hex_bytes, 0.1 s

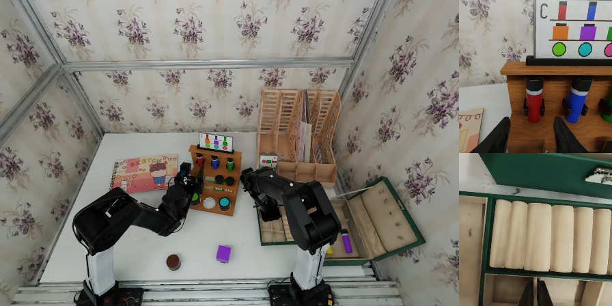R 172 835 392, 44 90 -4, 13 -11 -99, 2. L -134 727 540, 21 0 98, 98 0 -21, 46. Camera 873, 0 76 65, 100 0 0

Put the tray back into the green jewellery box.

82C7EC6F88477EB7DAFFF8008008008008008007BA
